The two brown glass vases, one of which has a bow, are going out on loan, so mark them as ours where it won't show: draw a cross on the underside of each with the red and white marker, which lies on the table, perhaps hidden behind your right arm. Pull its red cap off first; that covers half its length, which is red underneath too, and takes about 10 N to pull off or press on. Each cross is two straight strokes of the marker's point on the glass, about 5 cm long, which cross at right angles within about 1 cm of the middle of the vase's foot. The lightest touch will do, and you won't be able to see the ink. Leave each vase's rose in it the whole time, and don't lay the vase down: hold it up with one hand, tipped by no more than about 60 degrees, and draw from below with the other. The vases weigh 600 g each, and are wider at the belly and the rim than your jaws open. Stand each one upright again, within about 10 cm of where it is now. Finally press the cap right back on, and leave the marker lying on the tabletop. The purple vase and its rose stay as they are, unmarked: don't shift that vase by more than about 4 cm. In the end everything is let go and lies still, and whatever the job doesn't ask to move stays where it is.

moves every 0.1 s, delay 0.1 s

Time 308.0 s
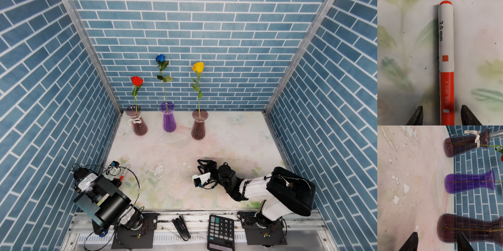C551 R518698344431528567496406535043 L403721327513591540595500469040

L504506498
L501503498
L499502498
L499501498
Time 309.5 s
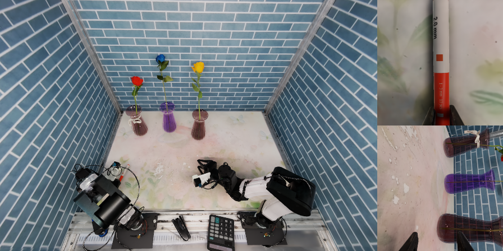C551 R518698344431528567496406535043 L404723326514591539595499470014

L502469509501504501490
L510463526502512502490
L519462540503518502490
L534469551502524500490
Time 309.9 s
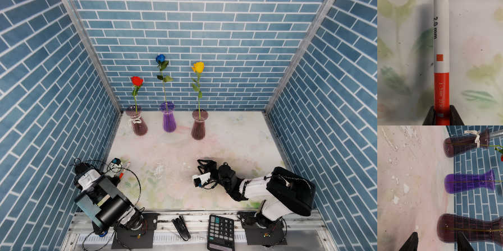C551 R518698344431528567496406535043 L407716330516592536593498462014

L542477554501526499490
L550483552500526498490
L553484549501525499490
L557484545502524499490
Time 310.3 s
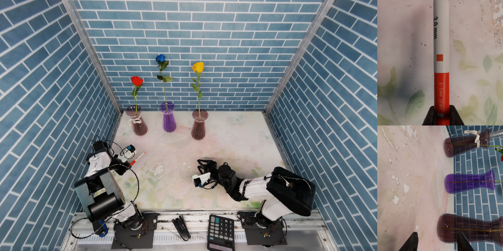C551 R518698344431528567496406535043 L422709348528592528576497435014

L560484541502523499490
L564486535502522499490
L567486530502522499490
L570487523502521499490
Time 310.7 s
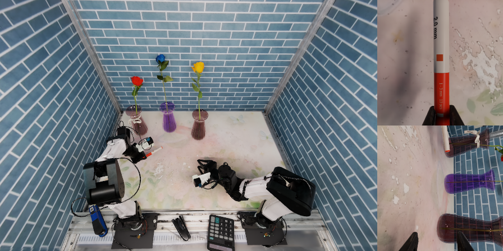C551 R518698344431528567496406535043 L443707360535592519553497415014

L571488519502521499490
R500499501 L572489513502520498490
R500497502 L573490508502520498490
R499496508 L573490501502519498490
